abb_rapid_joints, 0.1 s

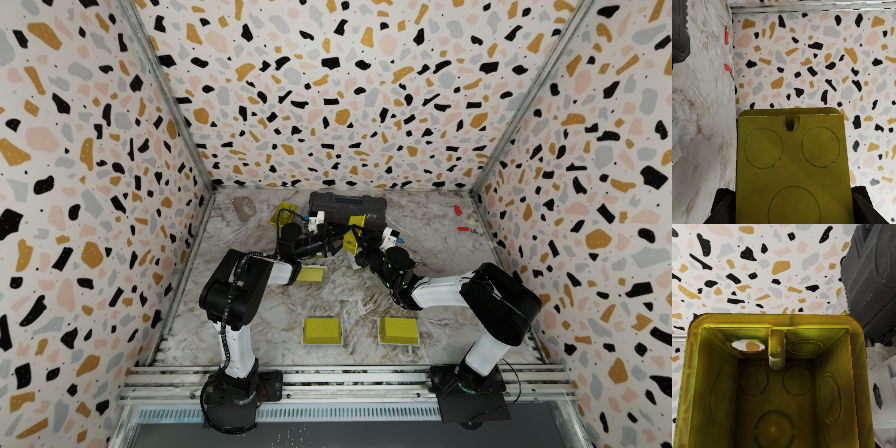R joints 41 101 39 60 9 91, 375 -6 185, 84 54 -4, -3 -2 -100, 74. L joints -22 109 47 61 48 -90, 382 17 185, 35 -94 0, 0 0 100, 57. Camera -114 93 882, 61 -5 -79, -4 -100 3
T_ROB_R: MoveAbsJ [41.4,100.9,39.2,59.5,8.6,90.5], vmax, fine, tool0;
T_ROB_R: g_MoveTo 73.7;
T_ROB_L: MoveAbsJ [-22.2,109.0,47.4,61.2,47.9,-89.8], vmax, fine, tool0;
T_ROB_L: g_MoveTo 56.6;

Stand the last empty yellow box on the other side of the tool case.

T_ROB_R: MoveAbsJ [41.3,100.6,39.4,60.0,9.0,90.2], vmax, fine, tool0;
T_ROB_R: g_MoveTo 66.9;
T_ROB_L: g_MoveTo 50.2;
